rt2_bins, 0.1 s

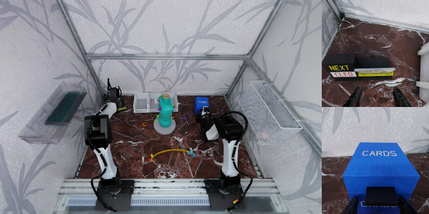R 501 -274 65, 98 -12 -14, -12 -99 0, 51. L 539 374 125, 67 19 -72, 27 -96 0, 39. Camera -120 57 887, 63 -1 -77, 0 -100 1

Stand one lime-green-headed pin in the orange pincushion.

0 120 128 129 128 130 128 107 121 119 127 114 129 124 147
